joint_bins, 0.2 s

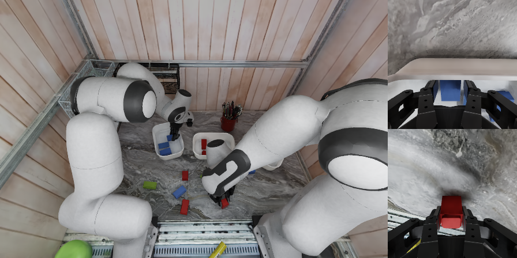R joints 41 2 13 -164 20 141 -34, 119 -88 37, -40 -17 -90, 41 -91 -1, 30. L joints -9 28 -9 -122 27 138 -10, 512 180 33, -8 27 -96, -96 -28 0, 40. Camera -125 58 879, 63 -1 -77, -1 -100 0

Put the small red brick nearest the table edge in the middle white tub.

128 127 128 128 129 127 127 1 128 128 128 128 128 128 128 121
